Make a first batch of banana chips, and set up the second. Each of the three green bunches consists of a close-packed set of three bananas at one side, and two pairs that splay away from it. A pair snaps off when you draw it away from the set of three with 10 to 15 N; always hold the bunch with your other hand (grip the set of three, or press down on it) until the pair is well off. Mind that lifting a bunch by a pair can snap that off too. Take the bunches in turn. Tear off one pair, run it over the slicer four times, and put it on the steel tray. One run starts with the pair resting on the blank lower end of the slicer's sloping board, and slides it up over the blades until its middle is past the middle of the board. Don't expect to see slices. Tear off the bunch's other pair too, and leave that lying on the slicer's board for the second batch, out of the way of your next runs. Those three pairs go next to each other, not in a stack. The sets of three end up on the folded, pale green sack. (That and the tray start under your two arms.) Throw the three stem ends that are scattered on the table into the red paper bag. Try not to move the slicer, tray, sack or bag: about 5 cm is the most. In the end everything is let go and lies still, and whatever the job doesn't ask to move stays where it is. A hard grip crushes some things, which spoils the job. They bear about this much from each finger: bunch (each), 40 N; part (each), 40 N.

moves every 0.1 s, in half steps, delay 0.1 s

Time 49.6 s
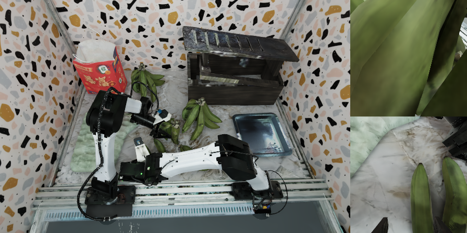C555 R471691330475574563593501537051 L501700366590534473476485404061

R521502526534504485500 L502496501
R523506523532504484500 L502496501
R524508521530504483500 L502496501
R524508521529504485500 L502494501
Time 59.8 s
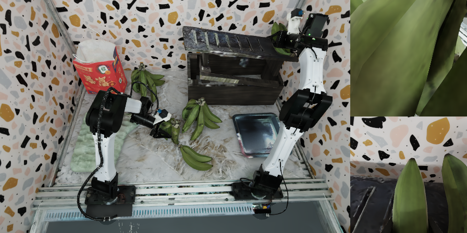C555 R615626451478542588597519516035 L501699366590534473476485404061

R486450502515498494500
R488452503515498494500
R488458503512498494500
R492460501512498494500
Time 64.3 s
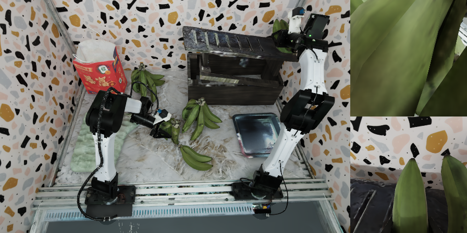C555 R616627451478540589597515517035 L501699366590534473476485404060

R483560509483492509500
R476532509491490508500
R427514507495488506500
R378502508497484508500
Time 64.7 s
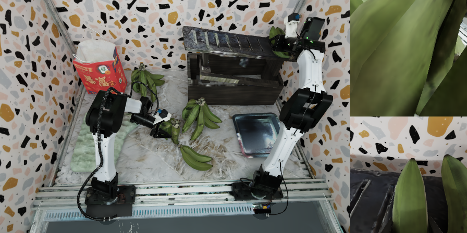C555 R615631451478544587597517517035 L501699366590534473476485404060

R325496505497482508500
R294492500496482509500
R286492494494484508500
R296496494492486507500
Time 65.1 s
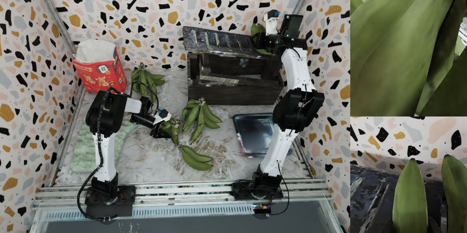C555 R584627452468542585595515529035 L501699366590534473476485404060

R335500495494488505500
R366500498492490507500
R425504506494496505500
R478512516495504504500
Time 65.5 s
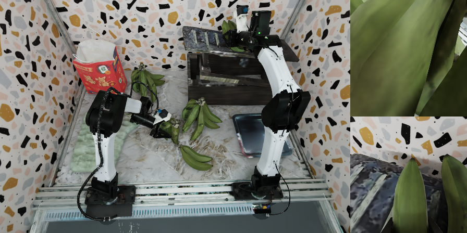C555 R555621448457539581590515541035 L501699366590534473476485404060

R522500527504512505500
R540474533515518504500
R587480531514516505500
R629494522511512506500
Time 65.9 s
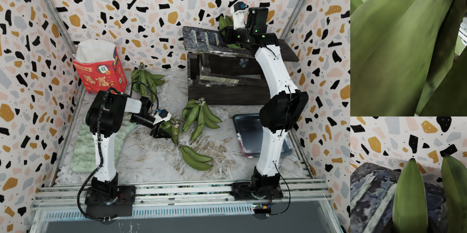C555 R557617450460534585592514538035 L501699366590534473476485404060

R676512513504512505500
R696516506502514501500
R689510503503510500500
R670508498503506500500
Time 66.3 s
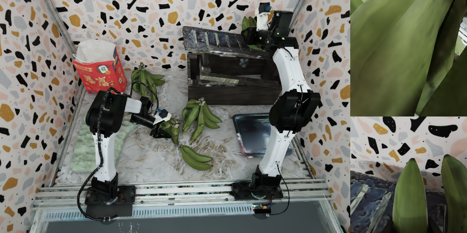C555 R590622453471535589596515525035 L501699366590534473476485404060

R646512500502504501500
R632516508502506501500
R580524513
R535538517492496504500
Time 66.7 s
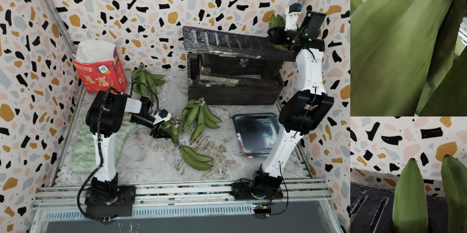C555 R615618451479531593598513518035 L501699366590534473476485404060

R505542516491494506500
R492536517492492504500
R493534512492494504500
R495534514492494504500
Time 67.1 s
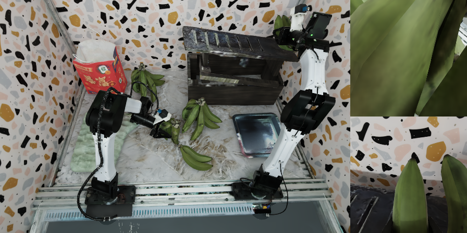C555 R616619451478531592597513519035 L501699366590534473476485404060

R496532512492496504500
R498526509495496504500
R499512502
hold
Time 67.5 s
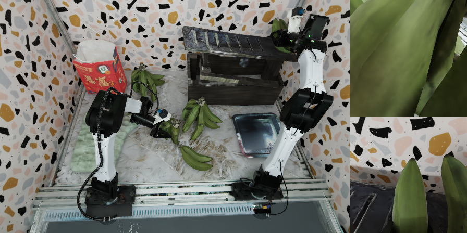C555 R615624453475535591597516520035 L501699366590534473476485404060

R501494498
R501494498
R503494500
R503494500
R503494500
R503494500
R503494500
R503494500
R501494498
R504502505500518497500
R506512512498534493500
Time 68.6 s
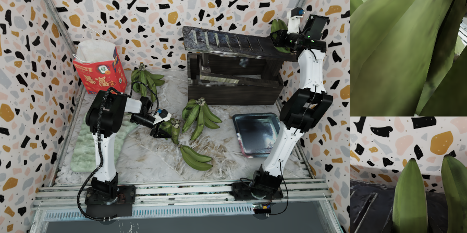C555 R615624453476534591597515520035 L501699366590534473476485404060

R499552504482532497500
R492576491470522500500
R498558486475514503500
R501556483475510506500
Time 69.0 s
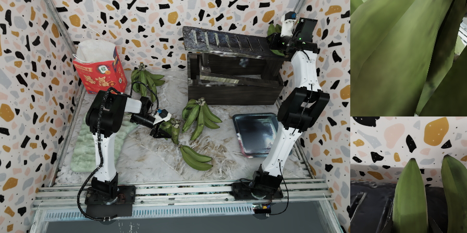C555 R614630455485539591599513510035 L501699366590534473476485404060

R492550484478508506500
R484546485480506507500
R435534483481502505500
R385522483482496507500
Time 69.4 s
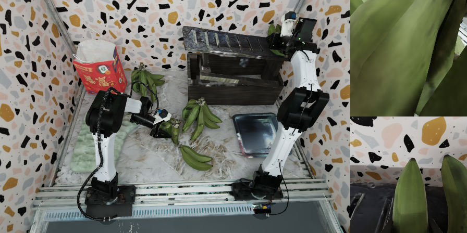C555 R615630455487540591599513508035 L501699366590534473476485404060

R325514483484492508500
R282506483486486509500
R270506479487484508500
R284510477484486505500
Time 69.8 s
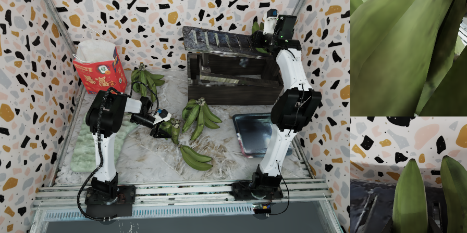C555 R585627456481540590598512516035 L501699366590534473476485404060

R325510480485490504500
R349510484486490505500
R417520497489498504500
R480530507490506500500
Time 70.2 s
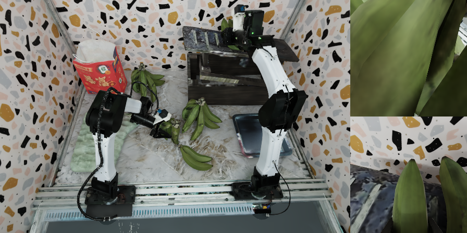C555 R553622452467539586594514530035 L501699366590534473476485404060

R535498517503518500500
R553454523520524500500
R598458519520522500500
R638468514517518501500
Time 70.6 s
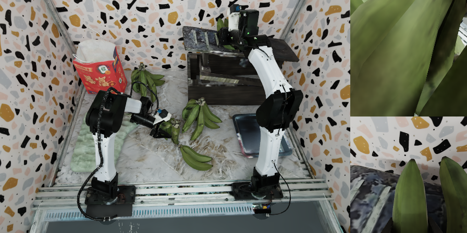C555 R556621454471536589596513526035 L501699366590534473476485404060

R680492504507518500500
R702500495504518498500
R696494490504516498500
R677492489507512498500
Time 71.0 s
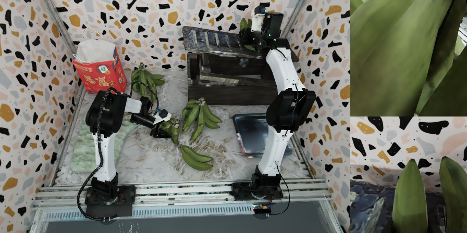C555 R590625456483537591598514513035 L501699366590534473476485404060

R648504487500508497500
R630526488492508497500
R573556490480504500500
R526586495470500503500
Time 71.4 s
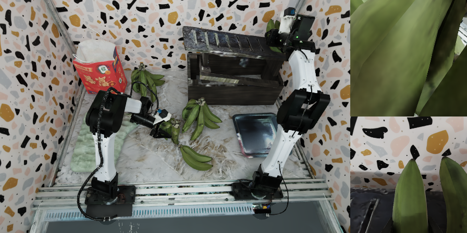C555 R615625453491536593599513505035 L501699366590534473476485404060

R498594499470496507500
R486584499474496508500
R480554500484496505500
R474542501486494505500
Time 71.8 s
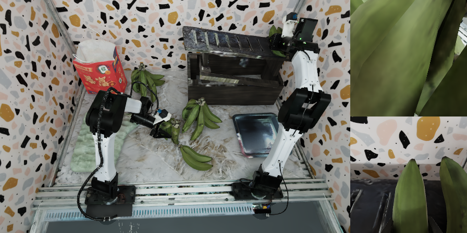C555 R616631453490542590599514504035 L501699366590534473476485404060

R424530500488492506500
R377518500490488507500
R320510499491484506500
R279502493492482507500
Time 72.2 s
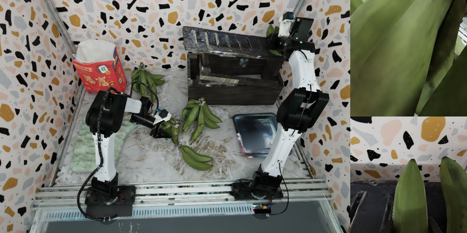C555 R606630455489542590599512507035 L501699366590534473476485404060

R265502485490482507500
R273506481487484508500
R315508483487486508500
R347508487488488506500
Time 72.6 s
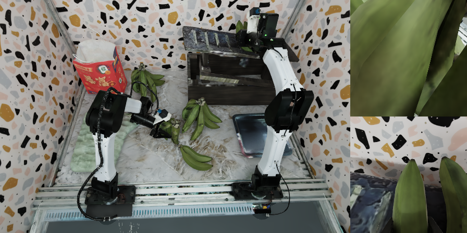C555 R567625453475540588597513522035 L501699366590534473476485404060

R423518499490498503500
R486526509490508500500
R539486515507520500500
R555440520523526503500
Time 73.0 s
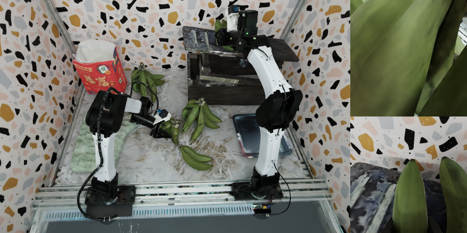C555 R553623452468539586595515529035 L501699366590534473476485404060

R549442517523522503500
R537450511519518502500
R526466502512514501500
R520474497506510502500
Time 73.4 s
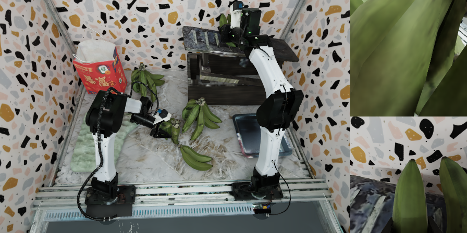C555 R557619455473533591596513524035 L501699366590534473476485404060

R519478495506510502500
R519478495506508502500
R516478495504508501500
R514478495504506501500
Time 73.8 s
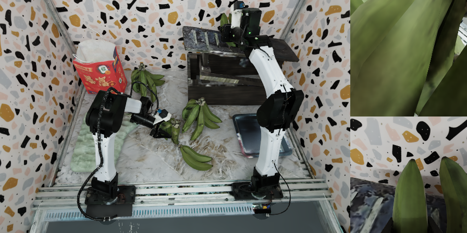C555 R558618455475532591597513522035 L501699366590534473476485404060

R510482497
R507486498
R504492498
R500496500
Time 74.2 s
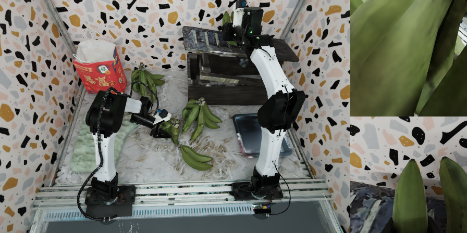C555 R560616454477530592597513520035 L501699366590534473476485404060

hold
hold
hold
R516500485498512499500 L498478496494500501500
R535500471498526496500 L497454490490500503500
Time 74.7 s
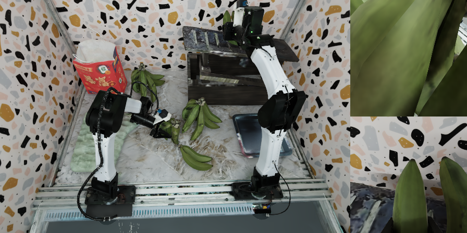C555 R560616454477530593597513520035 L501699366590534472476485404060

R561502436495544494500 L493414500498498503500
R579502409494558491500 L489378512509496504500
R587512388493566492500 L453384529528482519500
R586522380493568492500 L415410536540468533500
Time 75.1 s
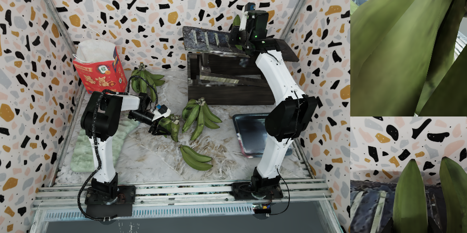C555 R571615441502533594599509495035 L500684367590535475478489403060

R585546384492568494500 L388452535543458543500
R585568391489568494500 L382486533542454547500
R584592403487564498500 L385504536544456548500
R580606408487560500500 L387506540545456549500
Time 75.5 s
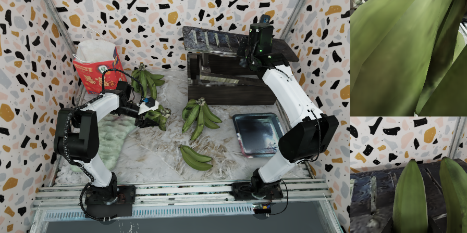C555 R584619421530534589593508465035 L482675369585553504500508400060

R575618414489554502500 L384498547549454547500
R570622418490550503500 L381490551552452547500
R564628428494546505500 L376488554554452548500
R564630436496542505500 L372484559554452551500
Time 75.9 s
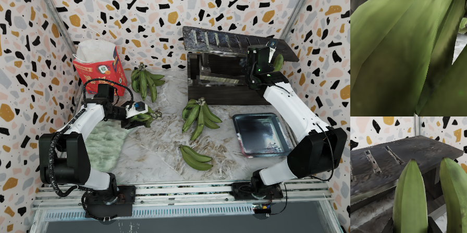C555 R594635408549538579582510444035 L465674371569565534517531406060

R562638444496538505500 L366482564554452554500
R563642450496536505500 L360480569558450556500
R564642456498534506500 L356476571558450559500
R561640459500532507500 L349470574560448563500
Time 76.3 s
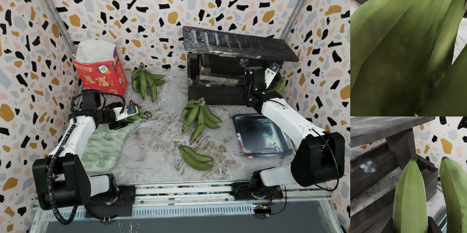C555 R601653401557541571574513434035 L450674374548568556527549417060

R556642462501528508500 L345460575562446564500
R554646468500526507500 L338452578565444567500
R547654471495522506500 L336444577564444568500
R544662468489518504500 L332434576564442571500
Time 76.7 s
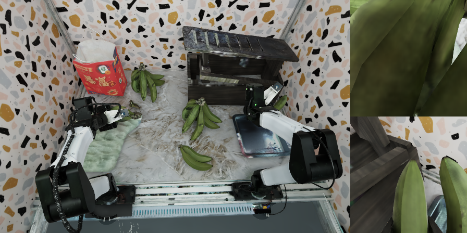C555 R610674395564542565563520425035 L430678379514564575527571435060

R535644464483514502500 L340434572561444569500
R529626462477512500500 L348442565556446565500
R517586471481508498500 L373458552544454551500
R511562476484504498500 L394464540534462541500
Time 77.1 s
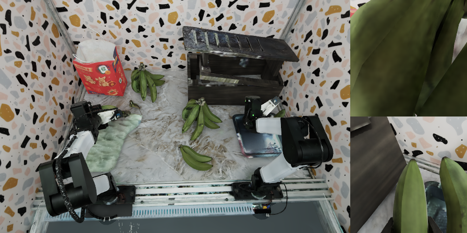C555 R615690392566546559557520421035 L414682383487556582519583447060

R507550475482502497500 L421446535534470531500
R506548472480502497500 L439432534535476527500
R506552469477502497500 L449426531535480524500
R507554468475502496500 L454430528531480521500
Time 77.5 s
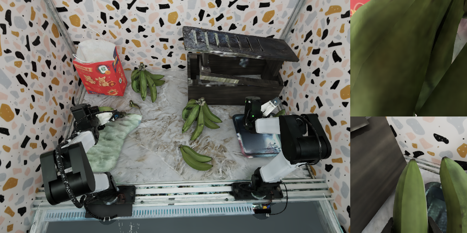C555 R615689393566544561557522421035 L410684384480553582517584449060

R506550469477502497500 L456436525528480519500
R505538476482502497500 L457440523527480518500
R504518485490502497500 L460442523525484517500
R503506492494502498500 L469446521524486515500
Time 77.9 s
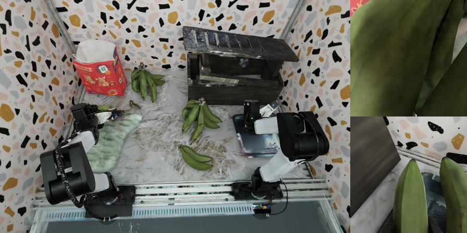C555 R615696389567549556557515419035 L407682385475550583516587453060

R502500497 L475450519523490513500
L481454518520492510500
R502496501 L489462517518496506500
R502494501 L495472514512500504500
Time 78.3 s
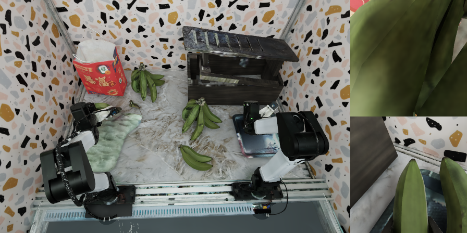C555 R615697389567550555557513419035 L404678387469544584513590458060

R502494501 L498480509509500502500
R500494503 L501486506
R500494503 L502490504
R500494503 L500494503
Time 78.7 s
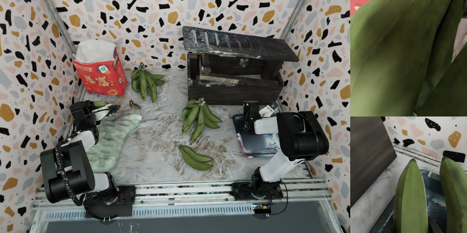C555 R616697388568550555557512419035 L404676388468541586512591461060

R499496504 L502496501
R499496504 L502496501
R499496504 L502496501
R499496504 L499496502
R499496504 L499496502
R499498502 L502496501
L502496501
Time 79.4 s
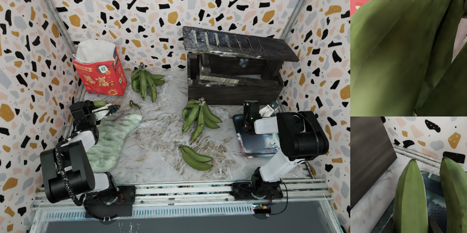C555 R616696389568549555557513419035 L404676388468541586513591462060

L502496501
L499496502
L502496501
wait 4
L498504503506502502500
L497508508512502504500
L498534509512502504500
